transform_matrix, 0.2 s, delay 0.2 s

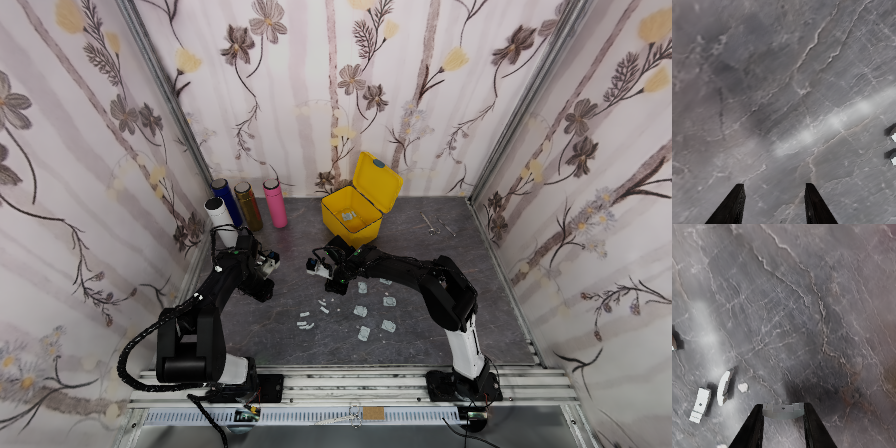R 297 74 43, 9 41 -91, 96 -27 -3, 28. L 258 286 69, 12 -14 -98, -46 -88 7, 41. Camera -131 62 897, 63 -1 -77, -1 -100 1
right matrix: 0.256 0.962 0.090 0.297 0.873 -0.270 0.406 0.074 0.415 -0.026 -0.909 0.043; gripper: 0.028
left matrix: 0.878 -0.463 0.120 0.258 -0.447 -0.884 -0.139 0.286 0.170 0.069 -0.983 0.069; gripper: 0.041

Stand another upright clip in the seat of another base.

right matrix: 0.739 0.578 0.346 0.302 0.517 -0.816 0.259 -0.038 0.432 -0.013 -0.902 0.082; gripper: 0.023
left matrix: 0.970 0.081 -0.228 0.225 0.069 -0.996 -0.062 0.185 -0.232 0.045 -0.972 0.061; gripper: 0.042
